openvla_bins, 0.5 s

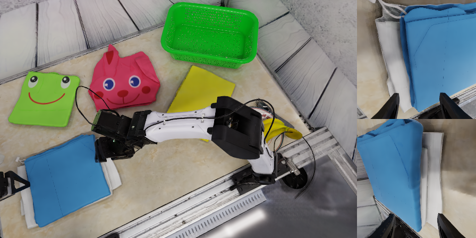R -233 125 740, -59 51 62, 73 -1 69, 55. L -484 210 688, 33 24 91, 87 -44 -20, 55. Camera 809, 0 -38 -93

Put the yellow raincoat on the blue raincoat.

128 127 127 129 128 128 161 128 127 128 128 128 128 162
